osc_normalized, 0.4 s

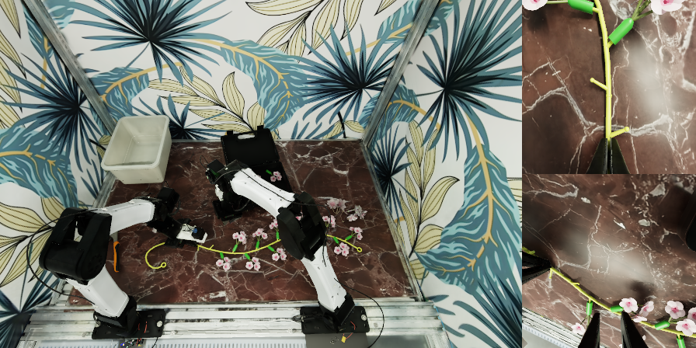R 293 26 87, -13 19 -97, 38 -90 -23, 20. L 242 146 14, -16 -53 -83, -96 30 -1, 4. Camera -99 -74 880, 60 -2 -80, -2 -100 1

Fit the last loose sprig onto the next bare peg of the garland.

[0.316, -0.074, -0.003, -0.116, -0.207, 0.192, 0.57, 0.000, -0.001, -0.002, 0.001, -0.005, -0.005, 1.00]
